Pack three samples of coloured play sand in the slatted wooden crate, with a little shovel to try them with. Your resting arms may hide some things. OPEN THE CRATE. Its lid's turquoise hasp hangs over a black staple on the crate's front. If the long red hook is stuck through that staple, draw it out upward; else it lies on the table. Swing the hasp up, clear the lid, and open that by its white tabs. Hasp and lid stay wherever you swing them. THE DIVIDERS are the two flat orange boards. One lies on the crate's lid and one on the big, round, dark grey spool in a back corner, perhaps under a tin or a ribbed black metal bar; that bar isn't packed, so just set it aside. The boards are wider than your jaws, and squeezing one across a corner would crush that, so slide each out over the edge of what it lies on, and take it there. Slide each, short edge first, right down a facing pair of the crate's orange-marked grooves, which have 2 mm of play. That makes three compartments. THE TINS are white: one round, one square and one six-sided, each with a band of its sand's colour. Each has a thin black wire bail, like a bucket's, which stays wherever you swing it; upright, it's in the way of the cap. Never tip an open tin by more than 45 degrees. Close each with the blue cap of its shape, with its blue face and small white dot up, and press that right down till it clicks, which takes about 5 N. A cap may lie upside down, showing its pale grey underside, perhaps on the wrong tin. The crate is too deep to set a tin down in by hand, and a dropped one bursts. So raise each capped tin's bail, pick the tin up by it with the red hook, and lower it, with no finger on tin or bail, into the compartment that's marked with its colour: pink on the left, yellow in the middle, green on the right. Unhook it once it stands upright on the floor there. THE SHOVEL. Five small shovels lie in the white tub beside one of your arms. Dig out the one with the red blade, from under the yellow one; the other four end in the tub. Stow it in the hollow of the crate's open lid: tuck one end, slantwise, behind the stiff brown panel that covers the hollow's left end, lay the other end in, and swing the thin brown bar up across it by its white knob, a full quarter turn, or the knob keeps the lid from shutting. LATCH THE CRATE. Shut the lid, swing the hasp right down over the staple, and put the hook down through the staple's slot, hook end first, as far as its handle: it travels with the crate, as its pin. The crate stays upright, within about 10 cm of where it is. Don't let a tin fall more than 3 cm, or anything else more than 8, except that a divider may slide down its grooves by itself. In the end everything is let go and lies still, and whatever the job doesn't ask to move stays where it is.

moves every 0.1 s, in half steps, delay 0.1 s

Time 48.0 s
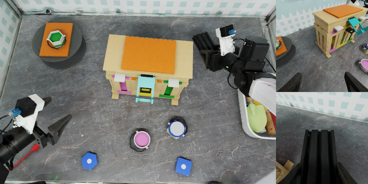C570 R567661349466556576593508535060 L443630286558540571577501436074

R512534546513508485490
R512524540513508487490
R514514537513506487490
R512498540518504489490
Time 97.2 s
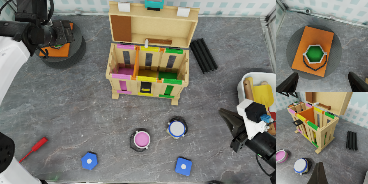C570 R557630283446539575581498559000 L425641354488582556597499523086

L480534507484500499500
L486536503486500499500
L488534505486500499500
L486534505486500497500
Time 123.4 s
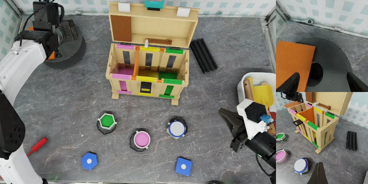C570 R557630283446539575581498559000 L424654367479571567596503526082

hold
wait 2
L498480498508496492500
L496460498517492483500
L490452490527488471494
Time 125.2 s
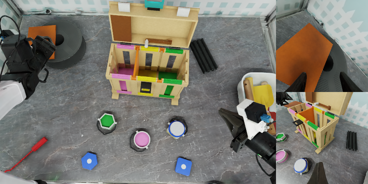C570 R557630283446539575581498559000 L411653350488551585566440545055

L475416483550480458500
L475416483552480458500
L475416481552480458500
L473424481554480458500
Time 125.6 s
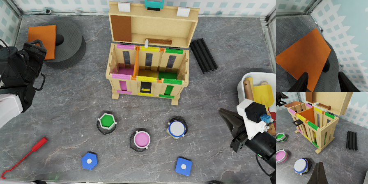C570 R557630283446539575581498559000 L407651344486539591545420541052

L471428481556480457500
L471448479554480460494
L473464477554480460494
L475488479548480462493
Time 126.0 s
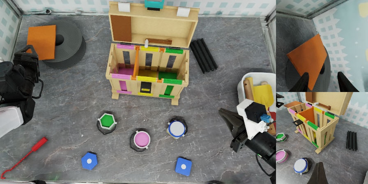C570 R557630283446539575581498559000 L403652339482525595524408529045

L475508481542482464495
L475504485537484470500
L475490489533486479500
L478476493531488483500
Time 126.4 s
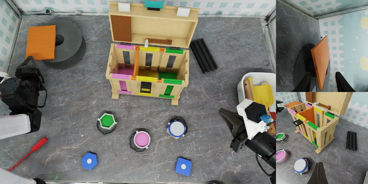C570 R557630283446539575581498559000 L401661336479521596509403523042

L482476495527488487500
L484484495524490489500
L486486497520490491500
L486486497516492493500
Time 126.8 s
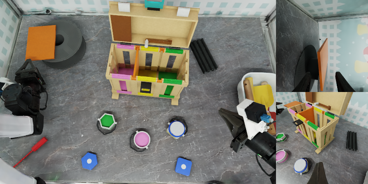C570 R557630283446539575581498559000 L401663335477517596503402518042

L486484497516492493500
L486486497514492493500
L486492495514492493500
L488490495512492495500
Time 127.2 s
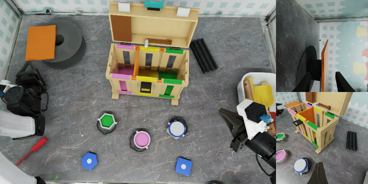C570 R557630283446539575581498559000 L400664334476516596500401516042

L488484497512494495500
L488478501510494498500
L490476502510496500500
L492478502510496500500
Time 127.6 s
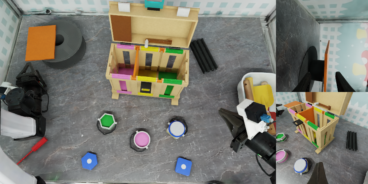C570 R557630283446539575581498559000 L400665334475515596498401515042

L492478502510496500500
L492482502508496500500
L494488500506496500500
L496492502
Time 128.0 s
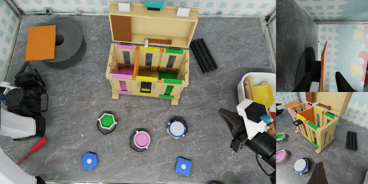C570 R557630283446539575581498559000 L399663334474512596498401512042

L498494502
hold
hold
hold
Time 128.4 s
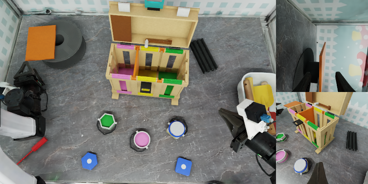C570 R557630283446539575581498559000 L398662334473511596498401511042

L495504522498500500500
L492508538
L492510536
L491520530492500498500
L493526526490500498500
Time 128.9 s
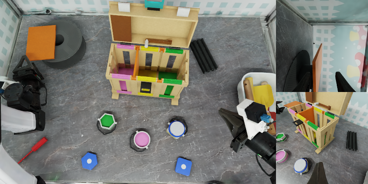C570 R557630283446539575581498559000 L397661340473508596498400508042

L491524528490500498500
L493524520490500498500
L495522514492500498500
L495522514492500498500
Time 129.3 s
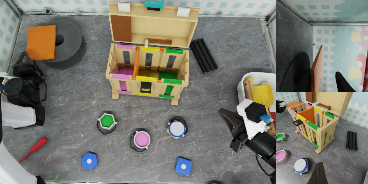C570 R557630283446539575581498559000 L396661344473508596498400508042

L495522516492500498500
L495520518494500498500
L493518516494500498500
L495520514494500498500
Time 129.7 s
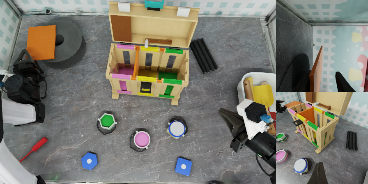C570 R557630283446539575581498559000 L395661347472508596498400508042

L496518508492500498500
L498518504492502498500
L498518502492502498500
L500516502494502500500
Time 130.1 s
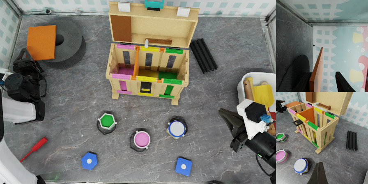C570 R557630283446539575581498559000 L395662347472509596498400508042

L502514502494502500500
L502514502494502500500
L502514502
L502510502
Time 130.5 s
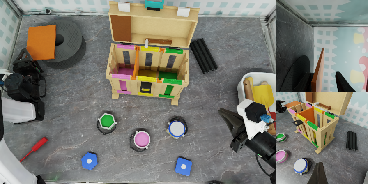C570 R557630283446539575581498559000 L395663347472510595498400510042

L502508502
hold
hold
hold
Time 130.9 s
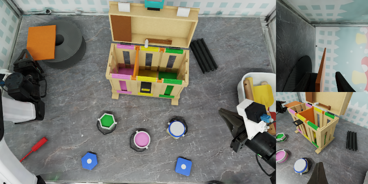C570 R557630283446539575581498559000 L394664347472511595497401511042

hold
L502498500500500500460
L502498500500500500460
L502498500500500500482
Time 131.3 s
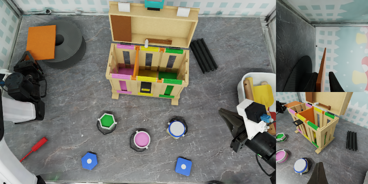C570 R557630283446539575581498559000 L394662348472509596498400509006

L502512496496500498495
L502512496496500498495
L502512496496500498495
L502510496
L502510496
L502510496
L500510496
L500510496
L500510496
L502510496
L500510496
L500510498
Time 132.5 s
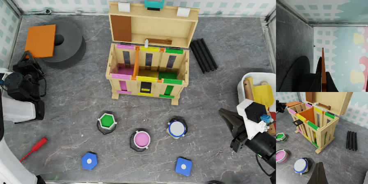C570 R557630283446539575581498559000 L394662348472509596498400509006

L500508498
L502508498
L500508498
L500508498
L500508498
L500508498
L500508498
L500506500
L500504500
hold
L500504500
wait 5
R478484497511506487514 L502484498494502500495
R456468494525510477509 L504464498488502499495
R441458489533510475511 L517456473486508499496
R456458494535516478500 L530454451486514499495
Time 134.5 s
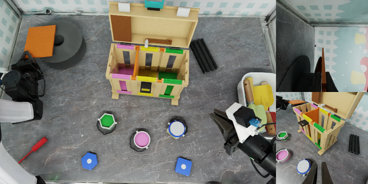C570 R547626278444535575576485564010 L395660346472516595496401516006

R474470507529520483500 L535456440492516498495
R474478507523520485508 L539454440494518496495
R472470503525516487508 L539452440496520496495
R462464500528512489505 L541450436496520496495
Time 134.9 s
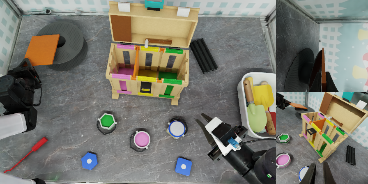C570 R537622275445531578572471563020 L400656334478526594496404526006

R480466507524514493500 L532454455500516498495
R472464507526510491508 L532450457502516498495
R462456502528508491508 L534444454504516498495
R441448489532500489505 L539438440504518498495
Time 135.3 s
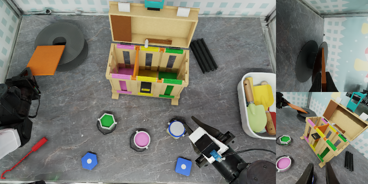C570 R527620271444528578566459562028 L406653321486535593496406535006

R458448496528502495500 L530440457508516498495
R462440500530506497508 L530432463510516500495
R456436496530504497508 L532422465510518502495
R435432483532496493505 L542414452510520504495
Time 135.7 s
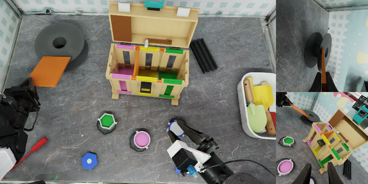C570 R519618268442524578560449561035 L410651312492541591497409541006

R456442494526500497500 L531418471516516503495
R458442496528502497500 L533412475518516505495
R452444490528500495500 L537406474520518505495
R433436479532496495500 L545386468522520507495
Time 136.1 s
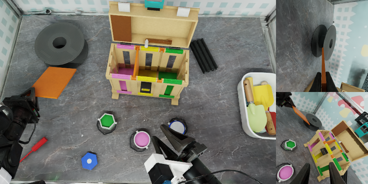C570 R509614265439521576552438559036 L415650302499549587500413549006

R456440490526500501500 L534380488530518507495
R458446492526500499500 L536378488528520507495
R454446490526500497500 L539376482526520507495
R437438481528496495500 L549370470524524509495
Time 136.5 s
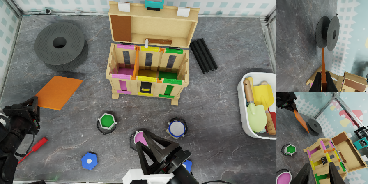C570 R498610261436517575543427553036 L421645292507554584506416554006

R451446486522498497500 L539370486530520507495
R478458497516502503500 L535378482526518507495
R498464506510506508500 L537388474520518507495
R502470506506506508500 L546384462518520507495
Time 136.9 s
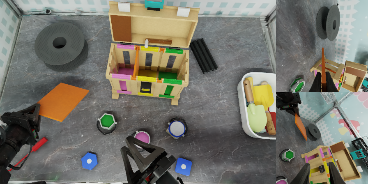C570 R493608259434514574539422550036 L427640285514558580512419557006

R502474506504506508500 L553372470524520505495
R502476504502504508500 L557368479526518503495
R500476504502504508500 L554374492528512501495
R500478502502504506500 L558382507526510495495
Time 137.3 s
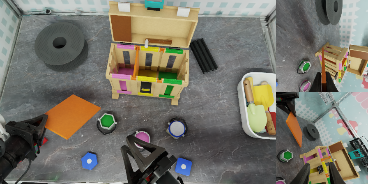C570 R493606260435513575540422548036 L438631276526562574526422556006

R500484502 L561388519524508491495
R500494500 L569386529523508485495
L556390536527502483495
R500504500 L560386541529504481495
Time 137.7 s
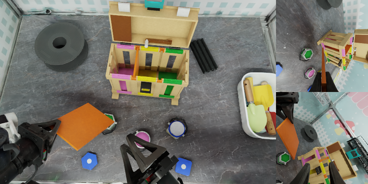C570 R493604260436511576543423547036 L448628273533568565537427558006

R498504500 L570384547527506479495
L586380550525512479495
L580384550527510477495
L572390549527508475495
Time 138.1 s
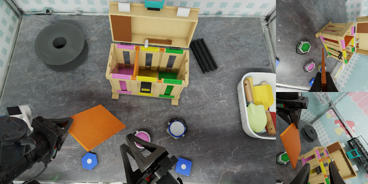C570 R493604260436511576543423547036 L458624274537573558544431558006

L564392545527506475495
L562390543529506473495
L562390541529506471495
L556396540529506471495
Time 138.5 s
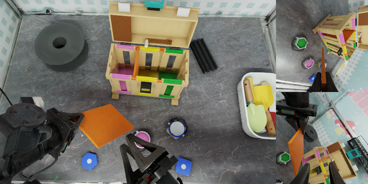C570 R493604260436511576543423547036 L464622276539575553549434557006

L554400538527504471495
L552400538527504471495
L552402536527504471495
L550402536529504471495
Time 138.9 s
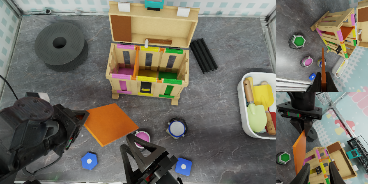C570 R493604260436511576543423547036 L466621277540576551551436557006

L550402536529504471495
L548404536529504471495
L542406534529502471495
L537408532531502471495
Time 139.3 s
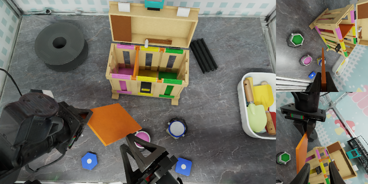C570 R493604260436511576543423547036 L468620277540577549552436557006

L535408532531500471495
L536408534531500469495
L536408534531500469495
L534414535529500471495
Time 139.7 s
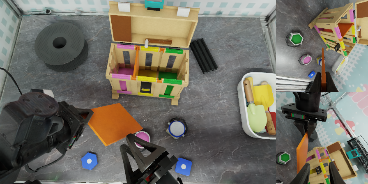C570 R493604260436511576543423547036 L469618278542576550551434556006

L529426533527498475495
L525442527523498479495
L521458523517498483495
L515468521513498487495
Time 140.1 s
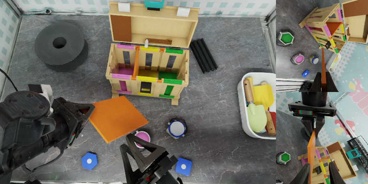C570 R493604260436511576543423547036 L471612279548569555546427551006

L513478517510498490495
L509484514508500494495
L504490510506500496495
L500496506
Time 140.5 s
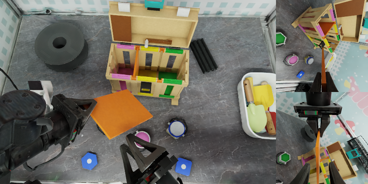C570 R493604260436511576543423547036 L473609281550564558543423548006

hold
L500504498
L500506498
L498506498
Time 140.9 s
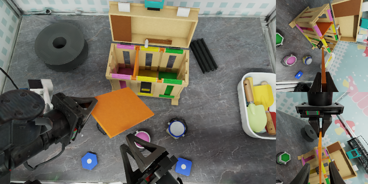C570 R493604260436511576543423547036 L473608282551563559543422547006

L498506498
L500506498
L498506498
L498506498
L498506498
L498506498
L498506498
L500504500
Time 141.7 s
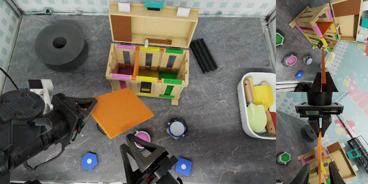C570 R493604260436511576543423547036 L473608281551563558543423546006

hold
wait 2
R485502517500498502500
R471502531502498504500
R469500529
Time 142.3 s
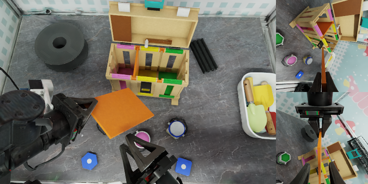C570 R492606262436512576542422547036 L473609281551563558543423547006

R469492529502498506500
R471482525502498510500
R473478529502500510500
R479482519502498508500
